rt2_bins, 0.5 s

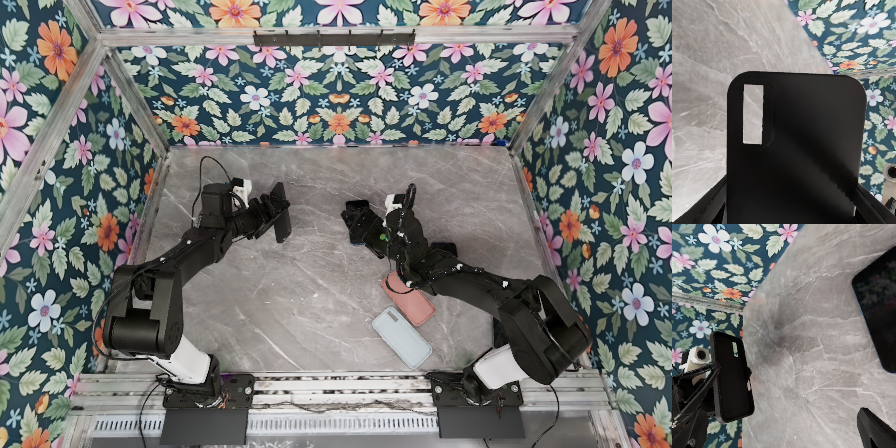R 355 -38 164, 67 60 -44, -7 -54 -84, 95. L 407 159 144, 56 -68 -47, 5 -53 84, 75. Camera -121 10 970, 51 0 -86, -1 -100 -1

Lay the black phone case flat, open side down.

0 151 124 111 71 147 145 0 142 169 107 203 140 133 100
